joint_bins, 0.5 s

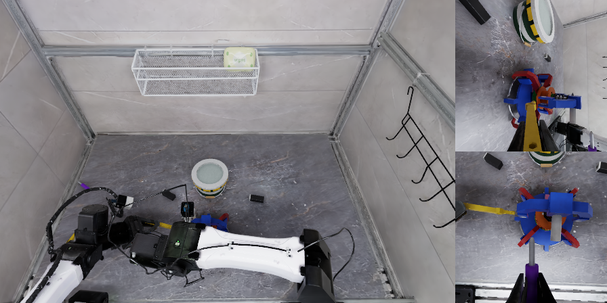R joints 81 105 100 -77 28 77, 140 41 192, 48 2 -88, 1 -100 -1, 12. L joints -6 48 22 -15 42 -42, 229 169 132, 48 -73 -49, 1 -55 84, 10. Camera -120 -51 885, 65 -1 -76, -2 -100 0

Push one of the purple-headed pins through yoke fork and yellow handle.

127 136 100 157 127 127 0 128 128 128 128 128 128 0
